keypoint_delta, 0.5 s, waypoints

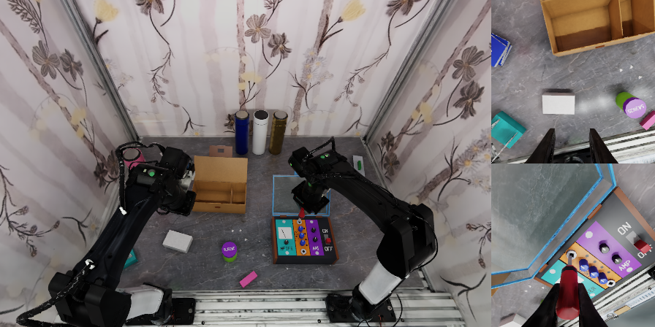R 208 731 390, -1 100 -1, 65 -1 -76, 20. L -181 671 364, 6 97 24, 97 0 -25, 35. Camera 882, 1 78 62, 100 -1 0

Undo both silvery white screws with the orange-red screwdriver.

R501515500509500488493500508 L500500500
